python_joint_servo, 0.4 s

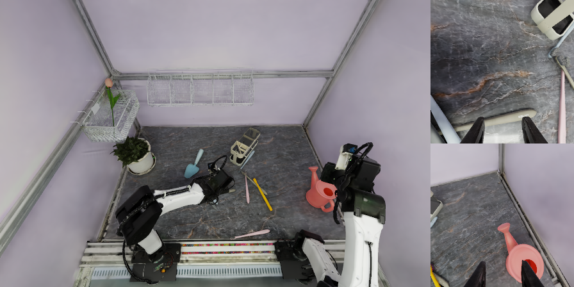R joints -20 46 65 -54 1 -1, 233 -396 298, 76 -31 -58, -36 -93 2, 37. L joints -53 93 54 -19 -20 -57, 278 29 74, 56 -20 -80, 9 -95 30, 40. Camera -114 54 884, 63 -1 -78, -1 -100 0
right.servo_j([-0.357, 0.806, 1.134, -0.940, 0.025, -0.024])
right.gripper.move(0.037)
left.servo_j([-0.924, 1.616, 0.947, -0.331, -0.349, -1.000])
left.gripper.move(0.040)

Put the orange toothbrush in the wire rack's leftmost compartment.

right.servo_j([-0.357, 0.807, 1.162, -0.978, 0.019, -0.009])
right.gripper.move(0.036)
left.servo_j([-1.171, 2.048, 1.608, -0.879, -0.392, -1.447])
